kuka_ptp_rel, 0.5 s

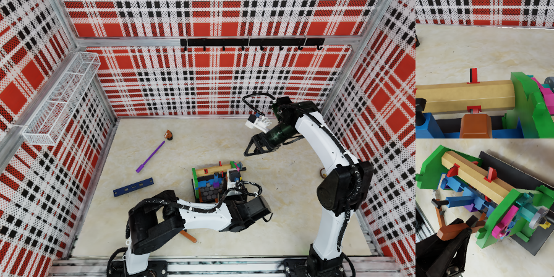R joints 14 113 113 -85 -42 -19, 348 -106 233, -8 66 -75, 54 -60 -59, 78. L joints -70 109 65 -14 -71 -54, 280 -15 144, 95 15 -26, 14 -99 -3, 14. Camera -121 64 886, 64 -1 -77, -1 -100 0

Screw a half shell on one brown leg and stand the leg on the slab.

R: PTP_REL {A1 -0.14, A2 -0.20, A3 -0.36, A4 0.10, A5 0.20, A6 0.24}
R: GRIP(78.9)
L: PTP_REL {A1 -0.07, A2 -0.12, A3 -0.12, A4 0.18, A5 0.04, A6 0.09}
L: GRIP(0.0)
